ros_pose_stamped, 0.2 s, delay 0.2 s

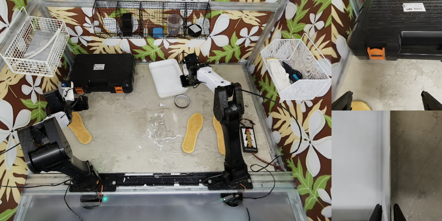R 539 -145 45, 42 11 -90, 26 -97 0, 14. L 391 431 103, 83 3 -56, 4 -100 0, 90. Camera -147 8 871, 52 -3 -85, -2 -100 2
right_pose: {position: {x: 0.5394, y: -0.1453, z: 0.0455}, orientation: {x: -0.966, y: -0.128, z: -0.222, w: 0.027}}
right_gripper: {position: 0.0142}
left_pose: {position: {x: 0.3914, y: 0.4307, z: 0.1026}, orientation: {x: -0.883, y: -0.020, z: -0.468, w: 0.008}}
left_gripper: {position: 0.0898}

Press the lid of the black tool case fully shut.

right_pose: {position: {x: 0.5337, y: -0.1269, z: 0.0477}, orientation: {x: -0.970, y: -0.079, z: -0.228, w: 0.016}}
right_gripper: {position: 0.0008}
left_pose: {position: {x: 0.3916, y: 0.4306, z: 0.1027}, orientation: {x: -0.883, y: -0.020, z: -0.468, w: 0.008}}
